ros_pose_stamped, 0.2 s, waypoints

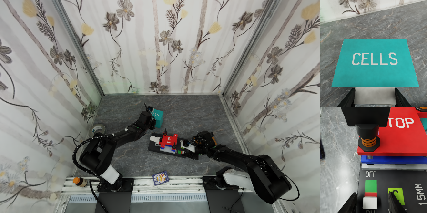R 180 -110 56, 16 76 -63, 98 -21 0, 46. L 387 107 119, 74 -26 -62, -33 -94 0, 56. Camera -130 52 908, 63 -1 -78, -2 -100 0
right_pose: {position: {x: 0.1797, y: -0.1101, z: 0.0559}, orientation: {x: -0.703, y: -0.569, z: -0.332, w: 0.269}}
right_gripper: {position: 0.0456}
left_pose: {position: {x: 0.3874, y: 0.1072, z: 0.1185}, orientation: {x: 0.887, y: -0.152, z: 0.430, w: 0.074}}
left_gripper: {position: 0.0561}

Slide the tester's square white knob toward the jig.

right_pose: {position: {x: 0.1756, y: -0.1140, z: 0.0486}, orientation: {x: -0.708, y: -0.566, z: -0.327, w: 0.268}}
right_gripper: {position: 0.0457}
left_gripper: {position: 0.0544}
